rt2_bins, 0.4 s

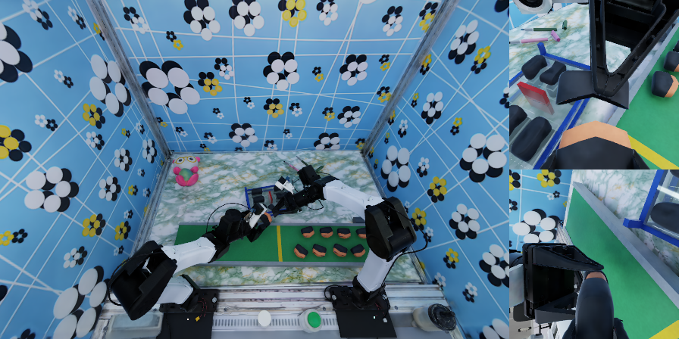R 284 -21 149, -20 86 -47, 30 -41 -86, 24. L 258 33 122, 51 -76 -40, -82 -57 1, 52. Camera -112 64 893, 63 0 -77, -1 -100 -1

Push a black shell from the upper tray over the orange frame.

0 128 128 128 128 128 128 223 129 127 129 128 128 128 151
